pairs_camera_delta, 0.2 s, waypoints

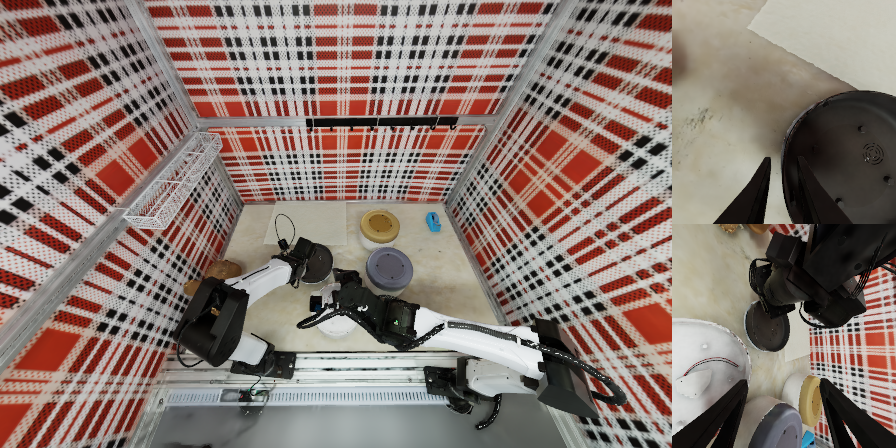R 0 179 620, -47 -23 85, 4 -97 -24, 73. L -175 177 813, -27 18 95, 86 -39 32, 29. Camera 796, -1 -64 -77

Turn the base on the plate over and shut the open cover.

R: position x=-1 y=+1 z=+0 rotation rx=-0.1 ry=+0.2 rz=-0.4 grip=+1 | L: position x=+0 y=+9 z=+9 rotation rx=+0.2 ry=+0.5 rz=+0.2 grip=+2
